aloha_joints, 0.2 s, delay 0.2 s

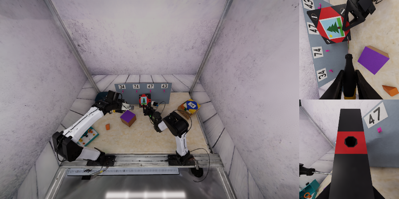R joints 36 114 41 78 2 36, 408 -25 178, 84 54 9, 49 -66 -58, 30. L joints -25 82 77 -44 6 78, 349 123 254, 56 -38 -74, -76 12 -64, 25. Camera -142 -67 893, 66 0 -75, 0 -100 0
[-0.434, 1.423, 1.340, -0.760, 0.112, 1.355, 0.29, 0.622, 1.991, 0.708, 1.360, 0.041, 0.630, 0.34]

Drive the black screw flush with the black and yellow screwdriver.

[-0.435, 1.418, 1.343, -0.773, 0.104, 1.350, 0.00, 0.616, 1.999, 0.709, 1.326, 0.051, 0.631, 0.00]
